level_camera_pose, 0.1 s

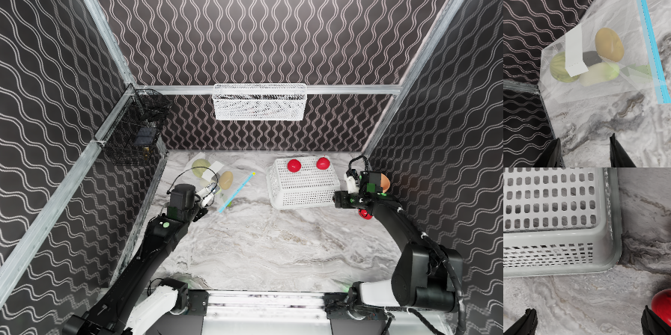R 376 757 455, -3 83 56, 100 2 3, 83. L -208 666 413, 2 59 81, 62 63 -47, 40. Camera 884, -1 77 64, 100 1 0
R594689364497583556600502503083 L448666353502559581562563453040

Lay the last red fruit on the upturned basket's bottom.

R613691354519579559595499470084 L448666353501559581562563453040
